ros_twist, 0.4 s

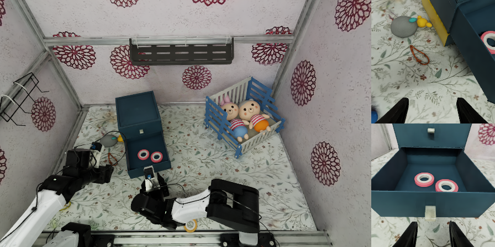R 225 62 114, 92 24 -31, 26 -96 3, 42. L 255 265 133, 63 -9 -77, -16 -99 -1, 64. Camera -139 -80 884, 64 0 -76, -1 -100 -1

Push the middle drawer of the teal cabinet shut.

right_twist: {linear: {x: 0.091, y: 0.030, z: 0.001}, angular: {x: 0.03, y: 0.02, z: 0.04}}
right_gripper: {position: 0.041}
left_twist: {linear: {x: 0.000, y: 0.000, z: 0.000}, angular: {x: 0.00, y: 0.00, z: 0.00}}
left_gripper: {position: 0.063}
